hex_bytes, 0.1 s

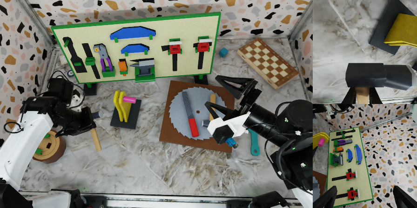R 114 496 267, -77 4 64, 17 -95 27, 89. L -275 736 279, 23 96 15, 93 -26 27, 19. Camera 860, -5 90 44, 100 6 0

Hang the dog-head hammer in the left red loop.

8038228278CE87C9A90468429477CC7238A896BFFF
